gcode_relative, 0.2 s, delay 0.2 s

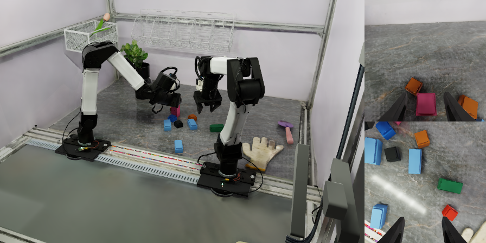R 223 -150 132, 28 19 -94, 58 -82 1, 53. L 357 38 90, 87 -12 -47, -13 -99 1, 53. Camera -901 -447 735, 82 29 -49, 33 -94 0

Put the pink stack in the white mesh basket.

T1 G91 G1 X0.0 Y0.0 Z0.0 A0.0 B0.0 C0.0 S52.6
T2 G91 G1 X1.8 Y-1.1 Z-15.5 A0.2 B-0.5 C0.0 S52.1
